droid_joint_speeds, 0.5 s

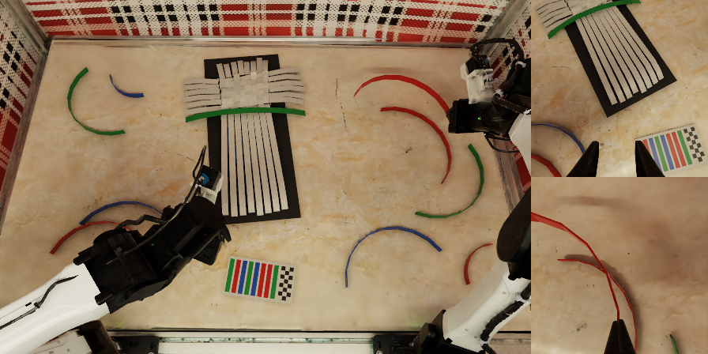R joints -19 113 84 -31 -20 -19, 480 -407 97, 56 17 -81, 12 -99 -12, 1. L joints -54 65 50 -40 -20 -24, 221 101 166, 59 -24 -77, -39 -92 -1, 31. Camera -2 8 859, 40 -1 -92, -1 -100 1

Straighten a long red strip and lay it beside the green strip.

[0.16, -0.38, -0.47, 0.12, 0.05, 0.08, 1.00, 0.00, 0.00, 0.00, 0.00, 0.00, 0.00, 0.68]
